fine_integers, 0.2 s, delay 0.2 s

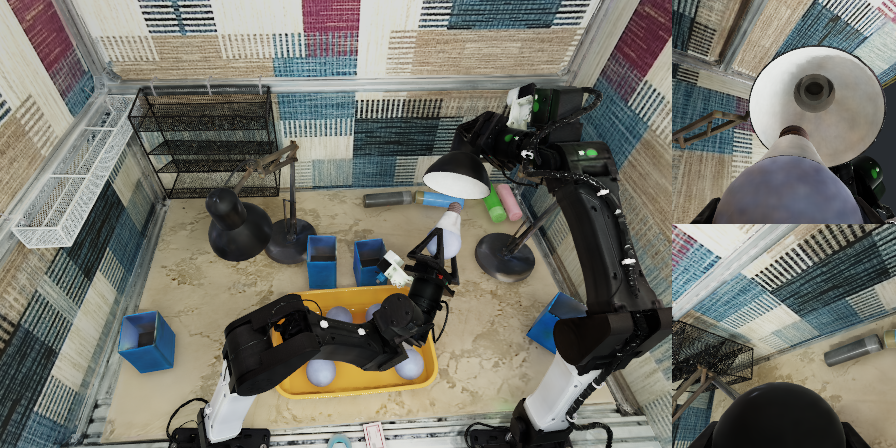R 468 -196 419, 80 41 -43, 3 -75 -65, 59. L 290 -132 305, 86 -39 34, -9 53 84, 64. Camera -163 71 886, 65 0 -76, 1 -100 0
46847,-19637,41906,-21937,3746,-11185,5875,29013,-13210,30538,8619,8979,5913,6440

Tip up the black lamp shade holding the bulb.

46078,-19585,41926,-21917,4024,-10445,3966,28932,-13446,32239,7602,9243,5654,5833
